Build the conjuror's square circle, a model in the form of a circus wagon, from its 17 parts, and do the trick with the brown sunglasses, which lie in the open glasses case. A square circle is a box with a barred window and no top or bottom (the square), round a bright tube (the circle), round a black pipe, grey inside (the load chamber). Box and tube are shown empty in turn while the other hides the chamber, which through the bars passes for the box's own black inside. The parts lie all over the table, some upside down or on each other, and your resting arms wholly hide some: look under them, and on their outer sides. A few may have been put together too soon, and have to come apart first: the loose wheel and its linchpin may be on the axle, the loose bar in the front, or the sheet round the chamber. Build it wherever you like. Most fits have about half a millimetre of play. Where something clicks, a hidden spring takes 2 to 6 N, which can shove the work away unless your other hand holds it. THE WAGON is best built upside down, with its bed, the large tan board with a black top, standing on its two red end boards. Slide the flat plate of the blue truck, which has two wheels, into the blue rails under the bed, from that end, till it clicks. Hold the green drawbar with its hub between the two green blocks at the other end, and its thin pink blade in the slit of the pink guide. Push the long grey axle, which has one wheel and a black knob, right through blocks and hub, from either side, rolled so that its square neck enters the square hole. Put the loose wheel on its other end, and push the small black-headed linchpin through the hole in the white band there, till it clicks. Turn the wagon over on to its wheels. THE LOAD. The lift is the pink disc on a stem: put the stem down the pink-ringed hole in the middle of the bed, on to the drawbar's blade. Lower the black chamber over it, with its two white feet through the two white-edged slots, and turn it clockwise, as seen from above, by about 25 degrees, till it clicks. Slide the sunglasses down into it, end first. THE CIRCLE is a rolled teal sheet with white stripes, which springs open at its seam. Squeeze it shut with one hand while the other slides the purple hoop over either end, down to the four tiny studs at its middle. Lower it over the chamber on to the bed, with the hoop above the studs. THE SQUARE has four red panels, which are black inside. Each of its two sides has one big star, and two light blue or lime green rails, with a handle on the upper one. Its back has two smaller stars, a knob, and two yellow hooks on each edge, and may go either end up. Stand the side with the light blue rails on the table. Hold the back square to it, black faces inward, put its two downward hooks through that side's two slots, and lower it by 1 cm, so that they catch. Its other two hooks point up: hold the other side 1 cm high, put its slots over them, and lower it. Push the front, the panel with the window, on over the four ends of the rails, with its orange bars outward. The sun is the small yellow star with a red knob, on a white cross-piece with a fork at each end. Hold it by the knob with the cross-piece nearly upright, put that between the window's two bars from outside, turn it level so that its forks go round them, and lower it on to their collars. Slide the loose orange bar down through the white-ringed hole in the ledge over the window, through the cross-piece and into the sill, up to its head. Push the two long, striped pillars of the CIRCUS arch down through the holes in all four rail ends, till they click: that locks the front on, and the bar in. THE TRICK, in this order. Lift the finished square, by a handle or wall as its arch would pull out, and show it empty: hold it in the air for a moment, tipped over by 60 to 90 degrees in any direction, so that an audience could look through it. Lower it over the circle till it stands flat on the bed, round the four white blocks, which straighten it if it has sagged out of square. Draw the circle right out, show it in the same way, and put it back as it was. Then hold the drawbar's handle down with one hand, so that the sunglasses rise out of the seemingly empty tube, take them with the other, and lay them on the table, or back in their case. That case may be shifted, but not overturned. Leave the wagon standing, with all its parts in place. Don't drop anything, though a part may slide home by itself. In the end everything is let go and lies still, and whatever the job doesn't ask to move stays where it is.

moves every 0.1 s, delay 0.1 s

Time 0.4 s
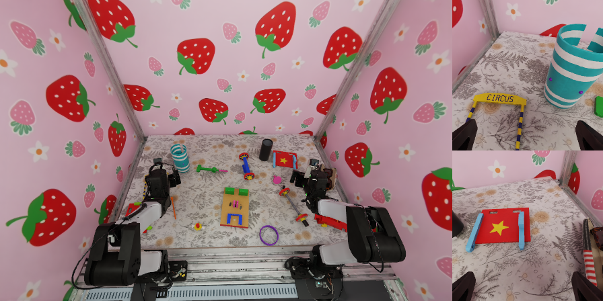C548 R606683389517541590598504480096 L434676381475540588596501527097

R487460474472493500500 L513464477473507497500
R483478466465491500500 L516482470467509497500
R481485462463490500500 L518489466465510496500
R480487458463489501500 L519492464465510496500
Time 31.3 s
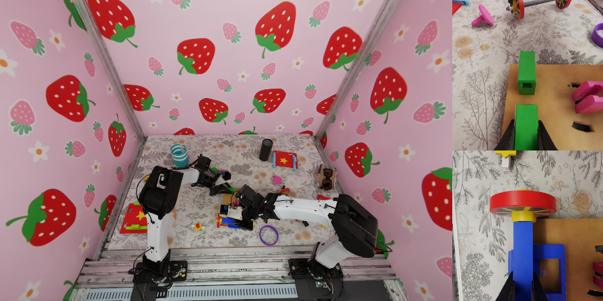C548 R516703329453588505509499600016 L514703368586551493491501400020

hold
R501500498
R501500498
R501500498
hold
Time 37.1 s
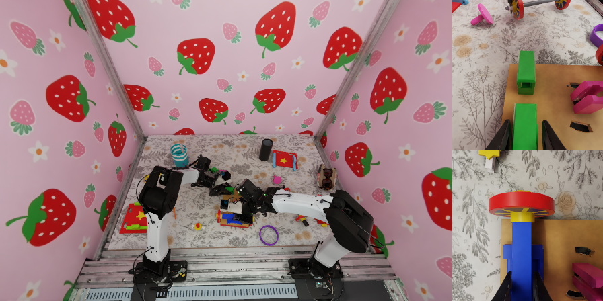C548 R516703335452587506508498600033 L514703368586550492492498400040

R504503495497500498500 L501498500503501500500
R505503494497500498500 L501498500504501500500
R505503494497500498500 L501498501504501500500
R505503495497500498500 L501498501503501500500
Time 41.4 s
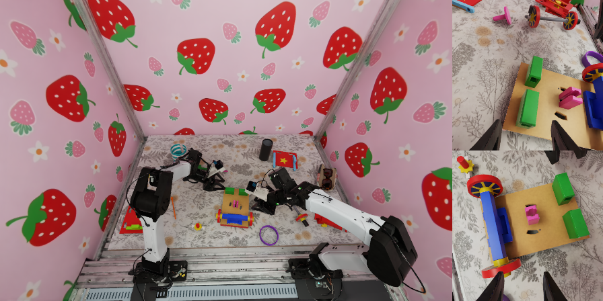C548 R539686343443580518536505593039 L506693371586550495510474404049

R538507504489518509495 L501491507477482507495
R536507504490518510500 L501492506477482507495
R536508503489518510495 L501493507478482507495
R536508502490517511500 L501495506478481507500
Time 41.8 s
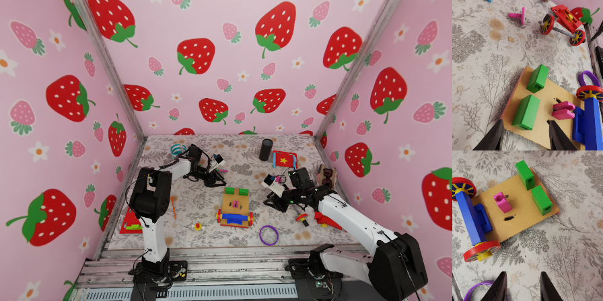C548 R553686348441576527555514582033 L506690374585553497526454415044

R535507504490517511500 L501498505477481507500
R534509503490517512500 L501497506478481507500
R533512502490516512500 L501496508478481507500
R533514502490516512500 L501497508478481507500
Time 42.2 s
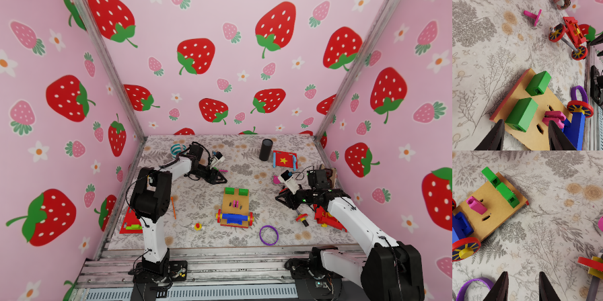C548 R569686353440571538572525565031 L506688376583556499542437435043

R528516502491514512500 L500499507478481507495
R522518501492512511500 L500503506477481507495
R516520500493509510500 L500506506477481507495
R513518500494508509500 L501507507476481507500
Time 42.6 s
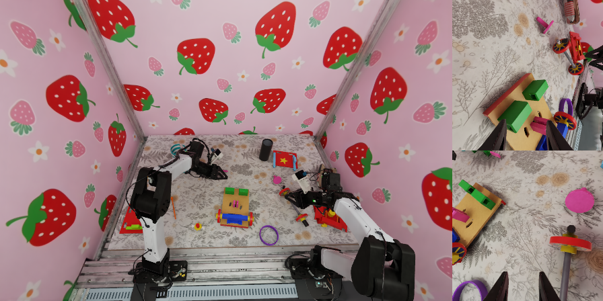C548 R579689355441568544578534552031 L507686378581559501552428454038

R512518501495507508500 L501509507476481508500
R511518501495507507500 L501512507475482508500
R510519501495506507500 L500514506475482508495
R509520500495506506500 L499514505475481508495
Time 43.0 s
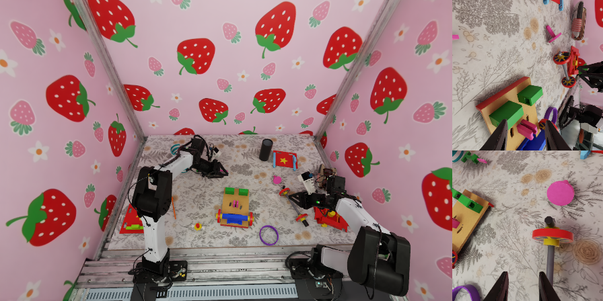C548 R584692357442566548581539544031 L507685380579561501560423479036

R508520500495506506500 L499514505475481508494
R507520499496506506500 L500513505475481508500
R507520500496506507500 L500513506475481508500
R508520500496506507500 L500513505474482508500
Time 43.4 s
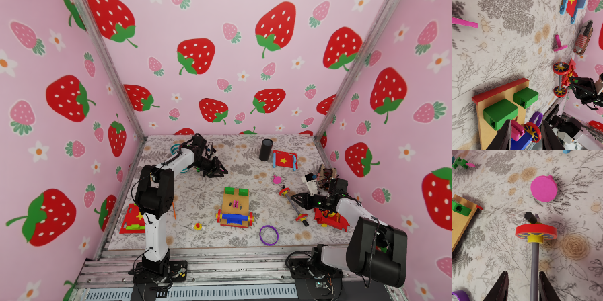C548 R589697358443565551582543537031 L507685382577564499564424510030

R504516499496504506500 L499513504474482509500
R499511497497502504500 L499514504474482509500
R496507495497500504500 L499514502474481509500
R495507494497500504500 L499515502474481509500
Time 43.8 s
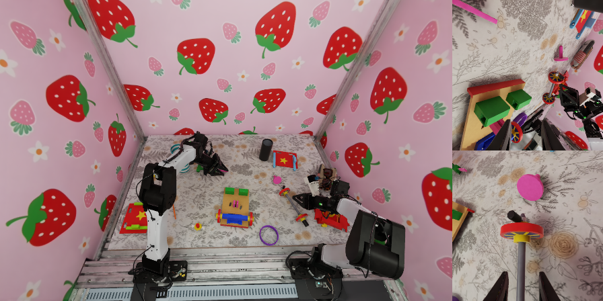C548 R591699359444564553583545534031 L508685385575567497563431536030

R495507494496500504500 L499515502474481509500
R495508493496500504500 L499514503474482509500
R495507494496500503500 L499515502474482509500
R497506495497500502500 L498515502473481509500
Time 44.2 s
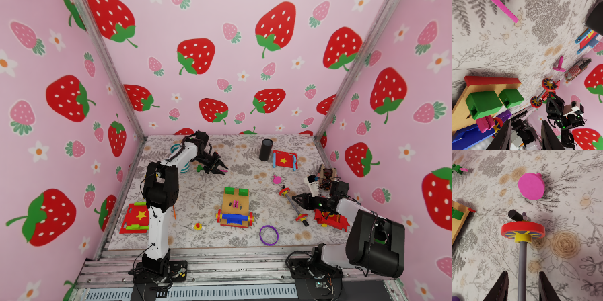C548 R590701358442563552582547533031 L508685387573568494558444559030

R498502498 L497515501473481509500
L496515502473481509500
L496515502473481509500
L496515501472481509500
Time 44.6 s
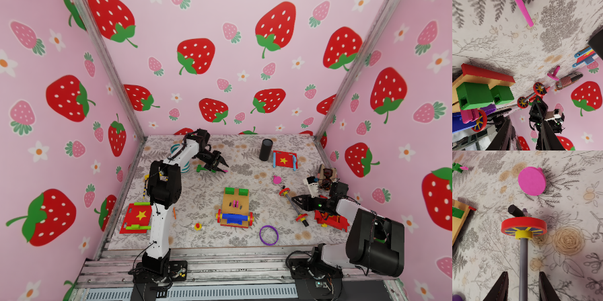C548 R590701358442563551581548533031 L508685389572569491549458576030

L496515500472481509500
L497515500472481509500
L497515499472481509500
L497515500471481509500
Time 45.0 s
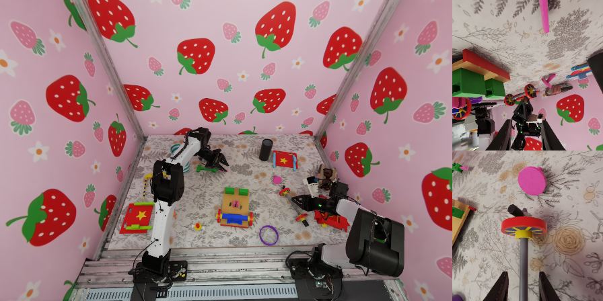C548 R590701358442563551581548533031 L509685391571569488537477590030

L496515497477486508500
L496515495483491506500
L495514493488494505500
L495513495491496505500
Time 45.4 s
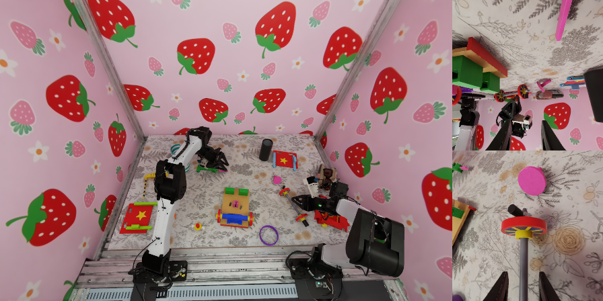C548 R590701358442563551581548533031 L509686391571569485528493596030

L496513496493497504500
L496513496494498504500
L496513498495498504500
L496511498496499503500
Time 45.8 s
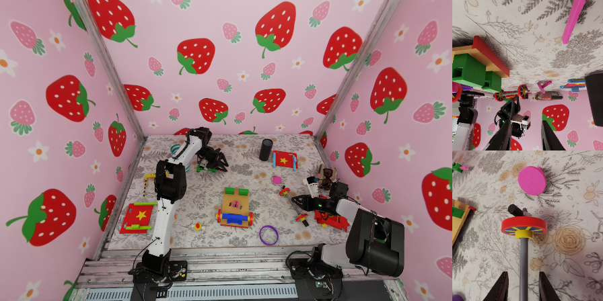C548 R590701358442563551581548533031 L509687391570569483526497597030

L497508499498499503500
L498504500
hold
hold
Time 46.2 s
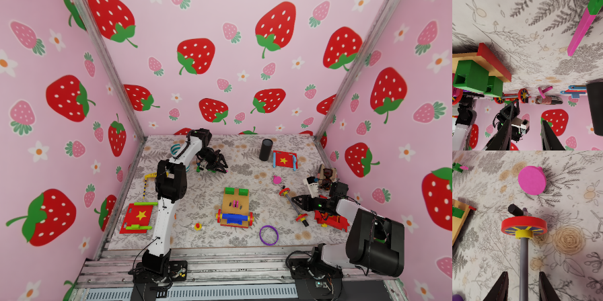C548 R590701358442563551581548533031 L508689390569571482525501597030

hold
hold
hold
hold
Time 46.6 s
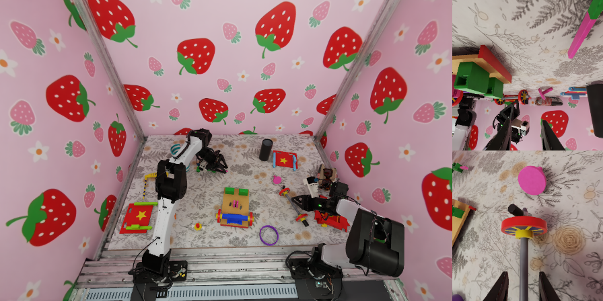C548 R590701358442563551581548532031 L508690390568571482524501597029

L501498500
L501498500
L501497500
L501496501
L500496501
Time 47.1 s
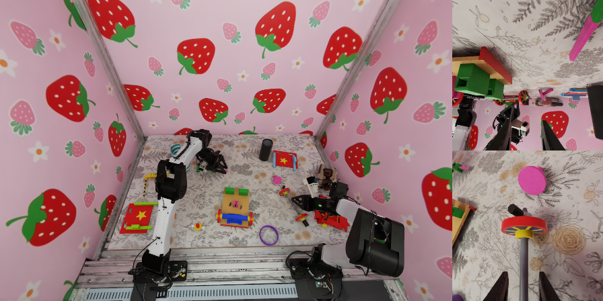C548 R590701358442563551581548532031 L508690390568571482524502597029

L500496501
R496503503500500500495 L501496500
R492507506500499500495 L501496500
R490510510 L500496500
R491510512 L500496500
R495508512 L500496500
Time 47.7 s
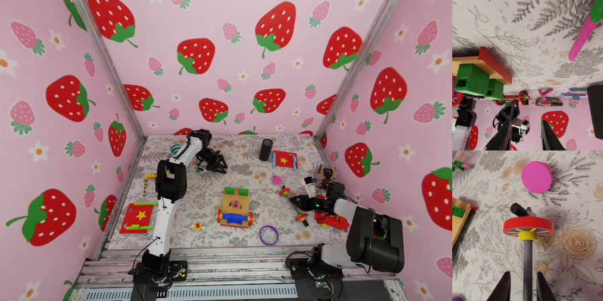C548 R587703358440563549580550533027 L508690390568571482524501597029

R497506511502502498500 L500497500
R498506511502502498500 L500497500
R497506510 L500497500
R497506510 L500497500
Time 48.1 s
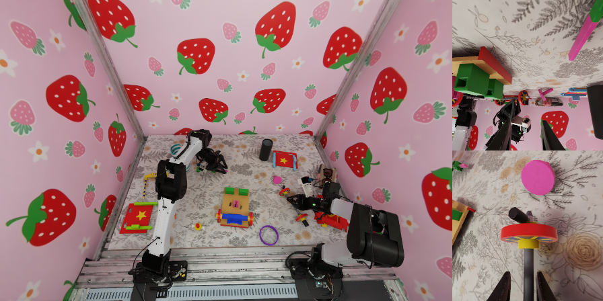C548 R585705360440563549580551533027 L508690390568571482524501597029

R497506510 L500497500
R499505509
R500503507
R502502506
